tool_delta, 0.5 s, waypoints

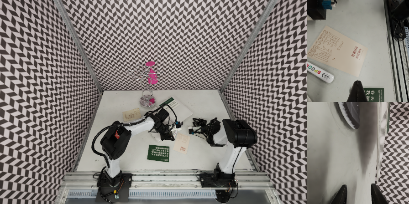R 305 858 496, -45 38 81, -10 -92 38, 32. L 114 790 325, 65 70 -28, 0 -38 -93, 0. Camera 881, -1 78 63, 100 1 0

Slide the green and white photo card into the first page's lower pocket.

R496533515491497492500 L501500498501500500500
